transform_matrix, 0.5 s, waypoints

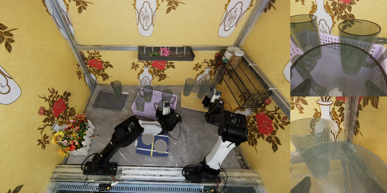R 506 -460 125, 93 -28 -22, -29 -96 0, 80. L 403 -85 110, 96 12 -25, 12 -99 -1, 80. Camera -120 16 883, 63 4 -78, 6 -100 -1
right matrix: 0.207 -0.289 0.935 0.506 -0.062 -0.957 -0.282 -0.460 0.976 0.000 -0.216 0.125; gripper: 0.080
left matrix: 0.246 0.123 0.961 0.403 0.019 -0.992 0.122 -0.085 0.969 -0.012 -0.247 0.110; gripper: 0.080

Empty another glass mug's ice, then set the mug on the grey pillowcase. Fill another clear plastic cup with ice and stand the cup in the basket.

right matrix: 0.228 -0.289 0.930 0.506 -0.066 -0.957 -0.281 -0.456 0.971 0.002 -0.237 0.151; gripper: 0.079
left matrix: 0.242 0.140 0.960 0.404 0.004 -0.990 0.143 -0.082 0.970 -0.031 -0.240 0.150; gripper: 0.067
